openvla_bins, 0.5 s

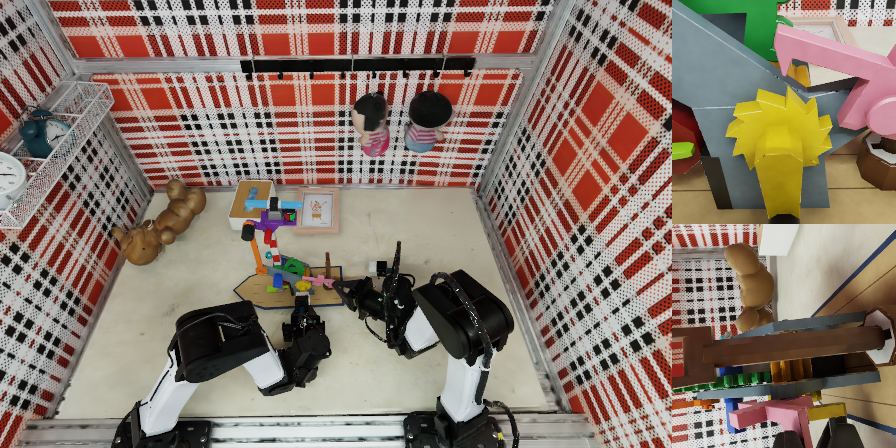R 2 155 892, -81 -29 51, 17 71 68, 0. L -81 207 921, -5 -64 77, 100 -3 4, 13. Camera 879, -1 -64 -77

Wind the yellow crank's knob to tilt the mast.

128 128 128 128 128 128 0 138 125 125 128 128 128 29
